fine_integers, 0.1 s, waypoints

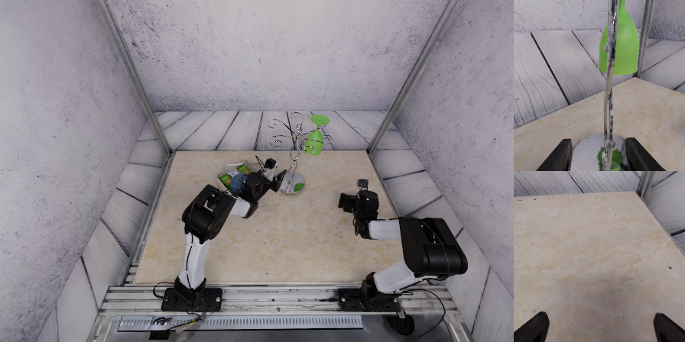R 385 -344 87, 85 -21 -48, -21 -98 6, 86. L 465 -16 177, 76 -64 -2, -64 -76 2, 42. Camera -145 83 882, 65 0 -76, 0 -100 0
38547,-34445,8699,25645,-2357,15066,8620,46508,-1613,17690,18347,-6490,17877,4198

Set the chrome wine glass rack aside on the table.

38548,-34446,8703,25644,-2358,15068,8620,46608,-2511,18368,17833,-6750,18071,4199
